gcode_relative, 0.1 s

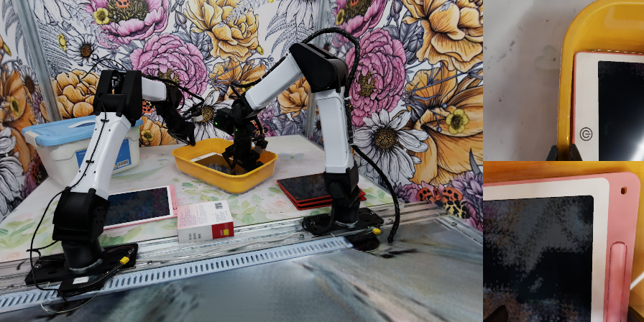R 304 -105 29, 28 -4 -96, -82 -53 -22, 86. L 512 49 79, 26 -46 -85, -80 -60 8, 9. Camera -489 86 411, 90 -22 -39, -23 -97 0

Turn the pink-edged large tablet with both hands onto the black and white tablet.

T1 G91 G1 X-3.2 Y-1.7 Z12.6 A2.2 B-2.7 C0.1 S77.7
T2 G91 G1 X0.0 Y0.0 Z0.0 A0.0 B0.0 C0.2 S0.0
